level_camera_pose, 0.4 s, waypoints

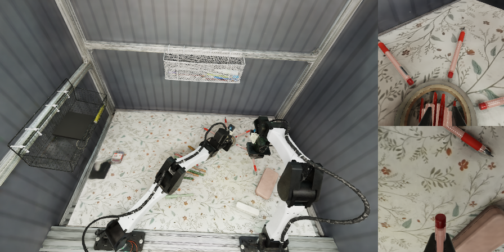R 350 770 431, 1 100 2, 100 -1 -4, 8. L 263 836 591, 63 47 62, 70 0 -71, 23. Camera 871, 2 77 63, 100 -2 0
R587693358501600502600499496008 L566709398563547562570500429023

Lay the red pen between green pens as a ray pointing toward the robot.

R587693358501600502600499496000 L565701399564543563570500429024
